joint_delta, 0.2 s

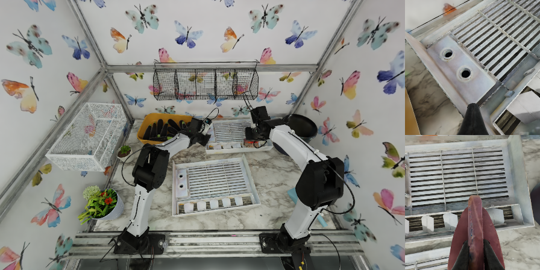R joints 13 107 93 -46 11 11, 465 -228 162, 52 -7 -85, -3 -100 6, 17. L joints -26 131 99 -14 9 8, 528 18 71, 56 -44 -71, -62 -79 0, 0. Camera -53 42 802, 63 0 -77, -1 -100 0

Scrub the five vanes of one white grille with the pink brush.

R492480482478497493483 L500503501487501498500
